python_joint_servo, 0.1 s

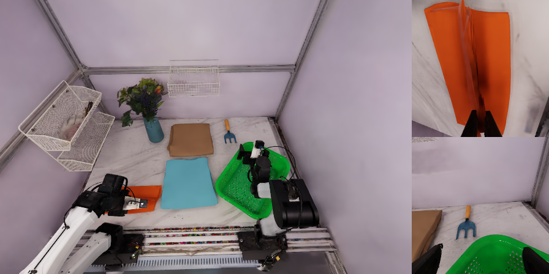R joints 0 85 18 62 1 6, 388 -303 159, 100 -2 -9, -2 -100 -9, 92. L joints -12 40 31 -61 -3 83, 148 282 82, 33 -1 -94, -94 6 -33, 9. Camera -137 -67 864, 65 -1 -76, -2 -100 0
right.servo_j([0.004, 1.479, 0.315, 1.078, 0.023, 0.100])
right.gripper.move(0.092)
left.servo_j([-0.205, 0.700, 0.543, -1.061, -0.052, 1.444])
left.gripper.move(0.009)

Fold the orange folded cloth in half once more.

left.servo_j([-0.224, 0.630, 0.455, -1.000, -0.068, 1.403])
left.gripper.move(0.000)
